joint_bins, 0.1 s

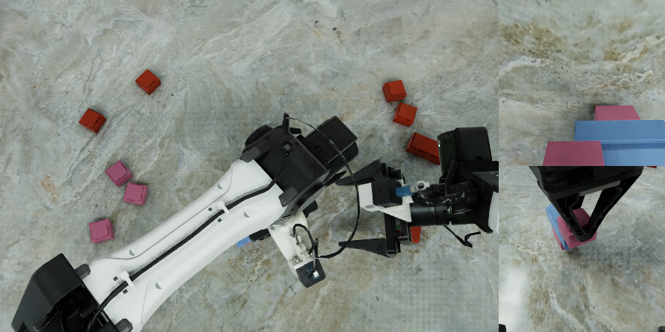R joints 1 100 47 -31 -65 -84, 276 -150 79, 3 91 -42, 100 -4 -1, 90. L joints -51 130 114 -75 -1 103, 275 -34 76, 0 3 -100, -42 91 3, 31. Camera 152 2 742, 29 -1 -96, -4 -100 0

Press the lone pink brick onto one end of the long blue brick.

128 128 128 128 128 128 252 128 128 126 131 128 129 0
